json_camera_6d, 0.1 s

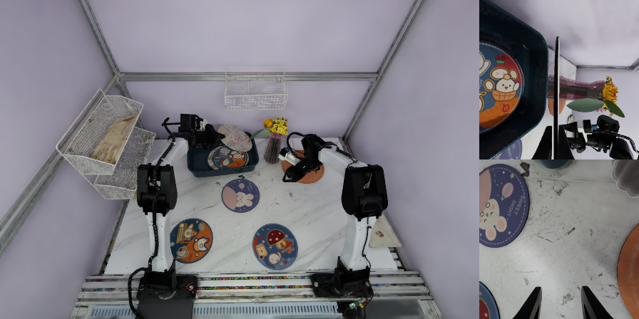R 217 83 964, -48 50 72, 65 -35 67, 39. L -79 -102 963, 76 -9 65, 45 -65 -61, 3. Camera 877, 0 -64 -77
{"right": {"position": [0.217, 0.083, 0.964], "rotation": [-0.585, -0.796, 0.156, 0.653, -0.348, 0.673], "gripper": 0.039}, "left": {"position": [-0.079, -0.102, 0.963], "rotation": [-0.473, -0.758, 0.448, 0.453, -0.646, -0.615], "gripper": 0.003}}

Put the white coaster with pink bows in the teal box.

{"right": {"position": [0.217, 0.083, 0.964], "rotation": [-0.585, -0.796, 0.155, 0.653, -0.348, 0.673], "gripper": 0.038}, "left": {"position": [-0.094, -0.089, 0.992], "rotation": [-0.394, -0.748, 0.534, 0.463, -0.664, -0.587], "gripper": 0.000}}
